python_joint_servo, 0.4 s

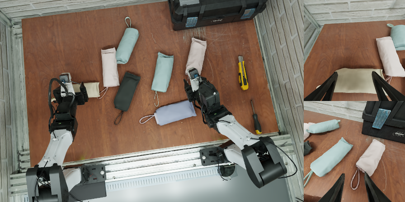R joints 19 73 21 19 4 -2, 329 -208 90, 80 19 -56, 28 -96 7, 46. L joints -3 79 30 13 -2 1, 371 287 103, 80 -1 -60, -4 -100 -4, 78. Camera 67 4 1193, 17 -3 -98, -15 -99 1
right.servo_j([0.329, 1.281, 0.369, 0.327, 0.077, -0.037])
right.gripper.move(0.046)
left.servo_j([-0.056, 1.387, 0.531, 0.221, -0.036, 0.022])
left.gripper.move(0.078)

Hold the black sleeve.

right.servo_j([0.574, 1.195, 0.434, 0.038, 0.153, -0.005])
right.gripper.move(0.045)
left.servo_j([-0.213, 1.433, 0.760, -0.180, -0.118, -0.007])
